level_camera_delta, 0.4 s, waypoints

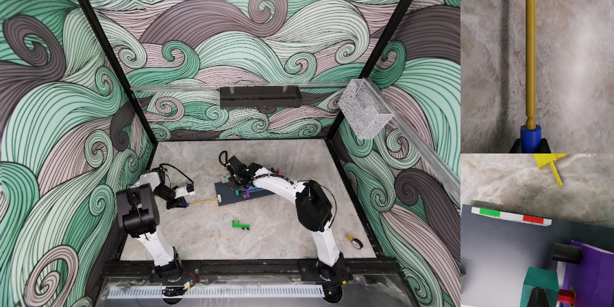R 17 816 483, -16 90 40, 93 0 38, 0. L -245 860 391, 50 87 -4, 22 -18 -96, 16. Camera 905, -2 77 64, 100 2 0

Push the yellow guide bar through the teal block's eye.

R501501502501499501500 L514500503500501500484
